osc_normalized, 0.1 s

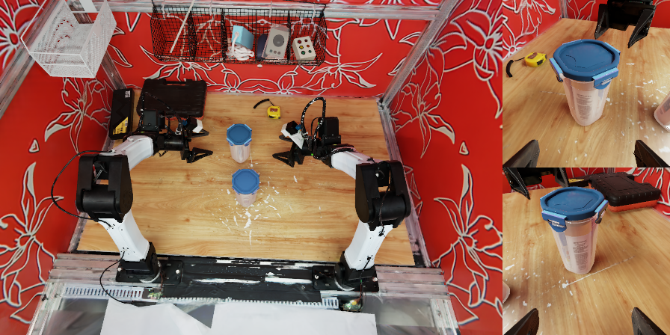R 412 -97 111, 26 88 -40, 96 -30 -2, 80. L 405 156 128, 25 -89 -37, -96 -27 0, 79. Camera -112 -10 908, 48 1 -88, 4 -100 1

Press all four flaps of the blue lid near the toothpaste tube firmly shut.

[-0.007, -0.011, -0.001, -0.010, 0.001, -0.010, -0.72, -0.005, 0.004, 0.002, 0.006, 0.002, 0.008, -0.72]
